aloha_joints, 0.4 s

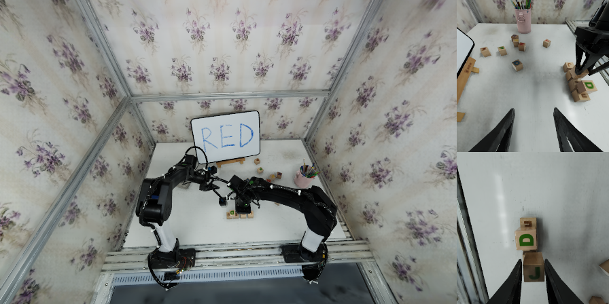R joints 51 102 72 -51 -8 -36, 195 -9 77, 1 22 -98, 100 -1 1, 29. L joints -11 105 66 -35 58 70, 328 97 114, -1 -86 -51, -100 0 2, 52. Camera -141 53 910, 66 -2 -76, -4 -100 0
[-0.199, 1.839, 1.155, -0.608, 1.020, 1.222, 0.56, 0.894, 1.778, 1.250, -0.885, -0.134, -0.623, 0.31]

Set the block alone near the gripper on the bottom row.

[-0.199, 1.839, 1.155, -0.608, 1.020, 1.222, 0.57, 0.901, 1.775, 1.251, -0.882, -0.156, -0.630, 0.00]
